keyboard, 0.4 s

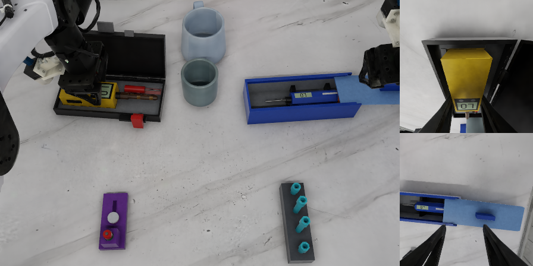R 327 594 440, -9 92 37, 99 3 15, 64. L -214 665 460, 13 99 -1, 9 0 100, 44. Camera 703, -1 88 47, 100 1 0

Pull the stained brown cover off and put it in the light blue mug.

R> a56 r5 s17 i6 q7 j3 x5 L> d1 r30 w2 i1 x6
